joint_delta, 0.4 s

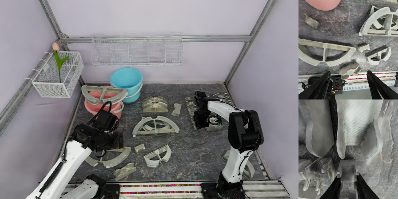R joints 9 111 77 -56 0 96, 348 -250 33, 1 0 -100, -100 -4 -1, 31. L joints -25 56 61 -76 0 -31, 173 221 185, 29 -14 -95, 7 -98 16, 78. Camera -122 62 864, 64 -1 -77, -1 -100 0

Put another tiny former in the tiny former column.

R500501497505500499515 L500500500501500500501
